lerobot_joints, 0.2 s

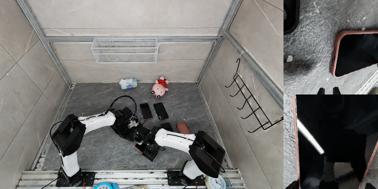R joints 54 87 47 -52 0 -3, 135 -125 29, -2 -2 -100, 83 -55 0, 72. L joints -42 109 71 -48 31 -11, 207 4 44, -30 -42 -86, -46 -73 51, 12. Camera -117 -57 888, 64 -1 -77, -1 -100 0
{"right_j1.pos": 53.8, "right_j2.pos": 86.5, "right_j3.pos": 46.6, "right_j4.pos": -51.8, "right_j5.pos": 0.3, "right_j6.pos": -3.2, "right_grip.pos": 78, "left_j1.pos": -42.4, "left_j2.pos": 108.7, "left_j3.pos": 71.2, "left_j4.pos": -47.7, "left_j5.pos": 30.5, "left_j6.pos": -10.8, "left_grip.pos": 13}

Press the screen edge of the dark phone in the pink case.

{"right_j1.pos": 54.0, "right_j2.pos": 86.4, "right_j3.pos": 47.0, "right_j4.pos": -52.1, "right_j5.pos": 0.3, "right_j6.pos": -2.9, "right_grip.pos": 78, "left_j1.pos": -42.4, "left_j2.pos": 108.7, "left_j3.pos": 71.2, "left_j4.pos": -47.7, "left_j5.pos": 30.5, "left_j6.pos": -10.8, "left_grip.pos": 12}
